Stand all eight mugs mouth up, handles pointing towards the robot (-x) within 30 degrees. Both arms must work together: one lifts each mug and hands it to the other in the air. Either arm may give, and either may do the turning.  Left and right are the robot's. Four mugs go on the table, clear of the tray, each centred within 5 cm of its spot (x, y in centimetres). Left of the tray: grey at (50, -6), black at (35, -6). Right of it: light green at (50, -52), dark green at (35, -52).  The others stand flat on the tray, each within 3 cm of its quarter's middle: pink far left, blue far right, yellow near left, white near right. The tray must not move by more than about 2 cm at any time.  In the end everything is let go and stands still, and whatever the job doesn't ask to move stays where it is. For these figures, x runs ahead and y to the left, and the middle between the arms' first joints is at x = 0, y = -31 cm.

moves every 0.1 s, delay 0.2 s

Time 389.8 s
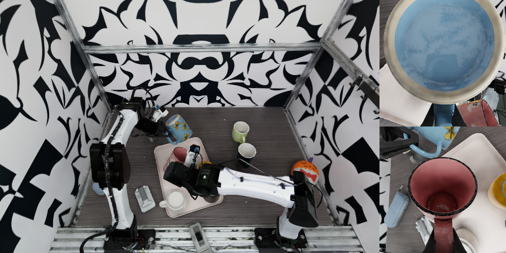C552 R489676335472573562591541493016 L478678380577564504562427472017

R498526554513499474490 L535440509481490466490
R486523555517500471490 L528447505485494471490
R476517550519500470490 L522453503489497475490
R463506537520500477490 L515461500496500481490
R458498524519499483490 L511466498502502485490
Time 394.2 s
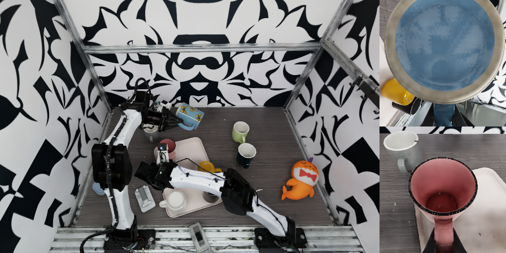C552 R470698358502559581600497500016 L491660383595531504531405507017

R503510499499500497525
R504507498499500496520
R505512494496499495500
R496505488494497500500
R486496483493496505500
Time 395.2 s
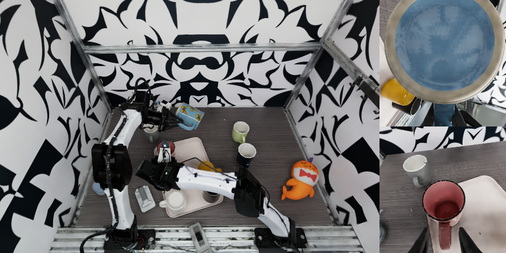C552 R474681354489554583599517502040 L491660383595531504531405507017

R527503507484485536500
R525504506485483539500
R521499505486481542500
R521494508489481545500
R521490510491482546500
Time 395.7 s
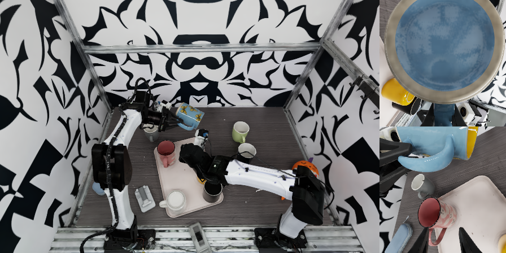C552 R499672361462550578581559501040 L491660383595531504531405507017

R519494513494484546500
R517498515497485545500
R509508517498486543500
R503513518499487541500
R492512523498489541528
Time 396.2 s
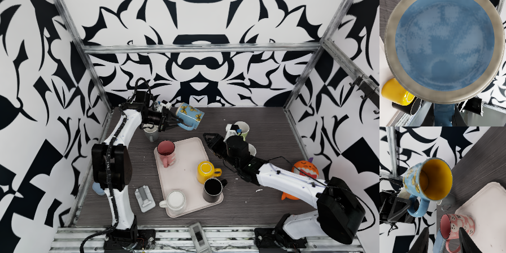C552 R520668371443524579539592500040 L491660383595531504531405507017

R488514526497490541528
R481515523496490539515
R478517520496491537500
R475515514497491530500
R474513510498491524500
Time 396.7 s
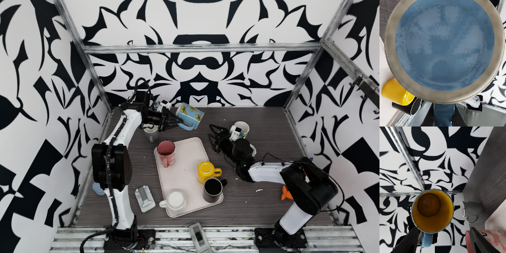C552 R521674384441499581493600496067 L491660383595531504531405507017

R479509503499491515500
R482511498499491508500
R485515496499491503500
R485519496498491500500
R484523496498490498500
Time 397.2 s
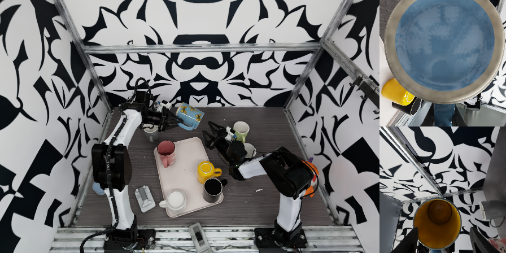C552 R518672388444484581470595498067 L491660383595531504531405507017

R484526496497490497500
R485525496497491496500
R487519495497492497500
R490509495499493498500
R493503496500495499500
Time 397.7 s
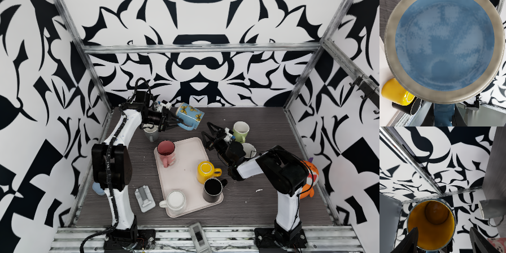C552 R516677388441487580471595495067 L491660383595531504531405507017

R496502497500497499500
R499502499
hold
hold
R501502501
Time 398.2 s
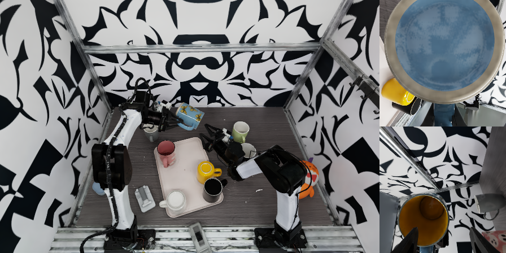C552 R514677387437487577472596493067 L491660383595531504531405507017

R501502501
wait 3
R496501505
R490502510499501499500
R482501516
R477501518
R479501520499500498500
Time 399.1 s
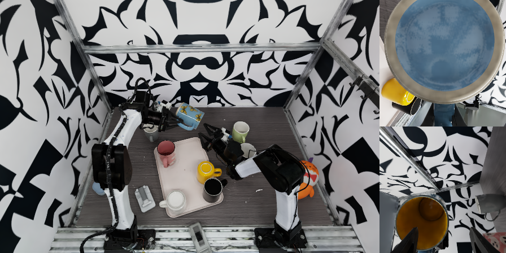C552 R511677389437486576471595494067 L491660383595531504531405507017

R482501520
R489503516499501498500
R493504511
R496506505498501498460
R498506503498501497460
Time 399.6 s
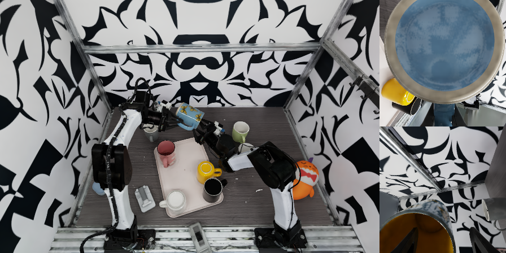C552 R505674396437484576470595495067 L491660383595531504531405507017

R499505502498501498460
R499503502499501498472
R499502502499501498482
R500500502500501499492
R500500501500501499492
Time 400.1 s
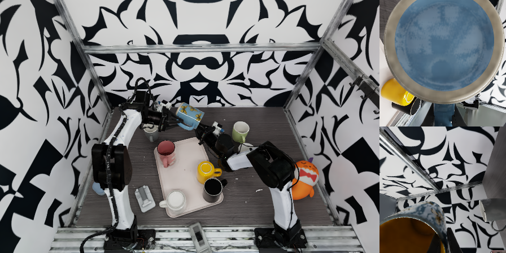C552 R504676396436486576471596494010 L491660383595531504531405507017

R500500502500501499492
L498501496498500500525
L497502493497501500525
L489498493500502500521
R501490500503500502492 L481496496502501501500
R502500500500499492492 L467492502513499500500
R503516499496497481492 L454493510522497499500
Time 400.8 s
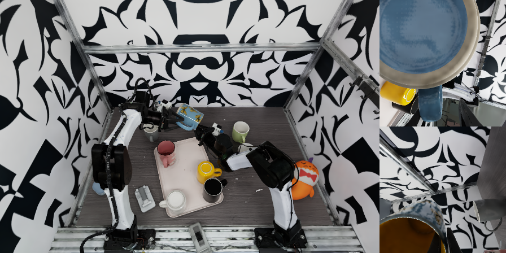C552 R503678397436490577474596491009 L490657381596529502529404502042

R508521496494495469493 L453501506530495498500
R512519493493493462493 L459503500536495498500
R517497490497491463493 L473511491536496500500
R519474489501490466493 L481513494537497501500
R517461491504488467493 L485516498536497502500
